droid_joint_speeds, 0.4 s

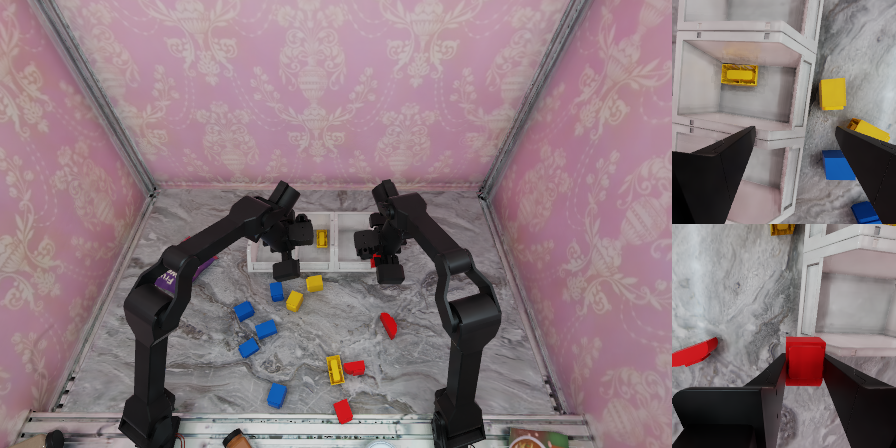R joints 16 111 92 -62 -6 -78, 384 -177 108, 12 14 -98, 99 7 13, 27. L joints -30 119 102 -53 7 52, 402 45 108, 21 -27 -94, -97 -14 -18, 73. Camera -121 -64 880, 63 0 -78, 1 -100 0

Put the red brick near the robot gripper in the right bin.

[0.18, 0.81, 1.12, 0.03, 0.15, 0.22, 1.00, 0.04, -0.18, -0.63, 0.04, -0.05, -0.18, 0.14]
